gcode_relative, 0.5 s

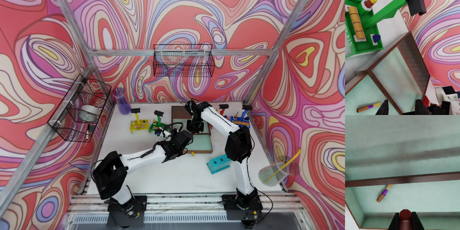R 373 -67 109, 3 10 -99, -15 -98 -10, 13. L 335 49 178, 88 4 -47, 44 -44 79, 27. Camera -122 58 885, 64 0 -77, -1 -100 -1

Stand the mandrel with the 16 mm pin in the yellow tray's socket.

T1 G91 G1 X12.4 Y10.2 Z27.7 A8.9 B6.8 C-12.0 S7.5
T2 G91 G1 X-20.3 Y-32.0 Z31.8 A9.7 B-11.1 C-6.3 S28.2
